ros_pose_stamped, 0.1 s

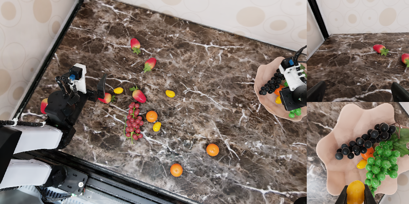R 499 -337 134, 39 -4 -92, 56 -78 28, 22. L 363 317 106, 97 7 -23, 6 -100 -7, 94. Camera 156 14 748, 27 9 -96, 33 -94 0
right_pose: {position: {x: 0.4993, y: -0.3374, z: 0.1339}, orientation: {x: 0.926, y: 0.318, z: 0.183, w: 0.087}}
right_gripper: {position: 0.0217}
left_pose: {position: {x: 0.3627, y: 0.3173, z: 0.1064}, orientation: {x: -0.784, y: -0.001, z: -0.619, w: 0.043}}
left_gripper: {position: 0.0938}

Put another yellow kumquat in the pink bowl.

right_pose: {position: {x: 0.5010, y: -0.3379, z: 0.1307}, orientation: {x: 0.927, y: 0.317, z: 0.181, w: 0.087}}
right_gripper: {position: 0.0180}
left_pose: {position: {x: 0.3627, y: 0.3173, z: 0.1066}, orientation: {x: -0.784, y: -0.001, z: -0.620, w: 0.043}}
